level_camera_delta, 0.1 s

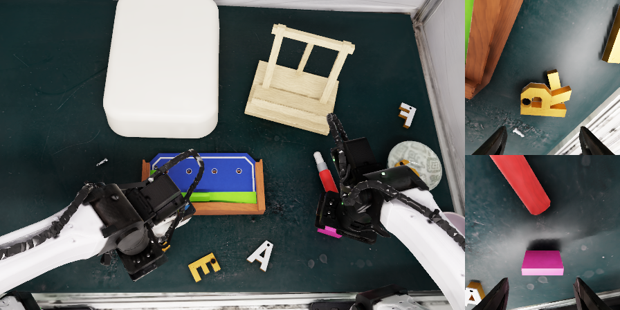R 262 799 187, 0 100 0, 96 0 -29, 67. L -118 801 140, 2 100 0, 53 -1 -85, 75. Camera 860, 6 92 38, 100 -7 0

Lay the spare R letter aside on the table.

R500500500500500500501 L506504502508509494501
